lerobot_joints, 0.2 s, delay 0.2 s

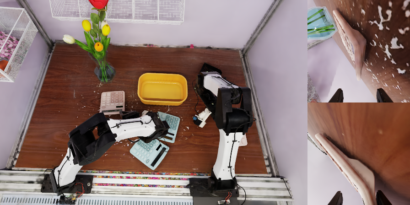R joints 4 130 89 -89 35 -90, 283 -372 39, -49 -60 -63, 77 4 -64, 45. L joints -61 127 86 -80 -57 -13, 278 97 64, 58 66 -48, -60 -6 -80, 45. Camera -19 -35 840, 44 -1 -90, 2 -100 2
{"right_j1.pos": 4.4, "right_j2.pos": 129.9, "right_j3.pos": 88.6, "right_j4.pos": -89.0, "right_j5.pos": 35.1, "right_j6.pos": -89.6, "right_grip.pos": 49, "left_j1.pos": -60.6, "left_j2.pos": 126.8, "left_j3.pos": 85.7, "left_j4.pos": -80.3, "left_j5.pos": -56.7, "left_j6.pos": -12.8, "left_grip.pos": 49}

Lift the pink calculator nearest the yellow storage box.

{"right_j1.pos": 5.3, "right_j2.pos": 128.2, "right_j3.pos": 89.2, "right_j4.pos": -88.8, "right_j5.pos": 34.3, "right_j6.pos": -88.9, "right_grip.pos": 50, "left_j1.pos": -58.7, "left_j2.pos": 126.1, "left_j3.pos": 83.5, "left_j4.pos": -75.8, "left_j5.pos": -57.7, "left_j6.pos": -9.6, "left_grip.pos": 50}
